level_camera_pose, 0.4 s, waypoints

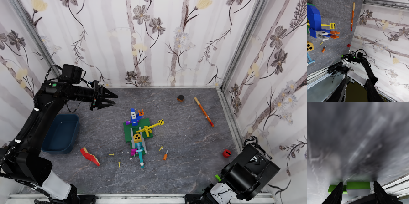R 357 885 223, -24 96 -14, 51 0 -86, 46. L -173 546 464, 88 45 16, 39 -87 31, 29. Camera 903, 0 77 64, 100 0 0
R589721306476596486551500414046 L457637366588545516539413531029

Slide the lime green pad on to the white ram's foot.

R589721306476596486551500414000 L457636366588545515539413531028
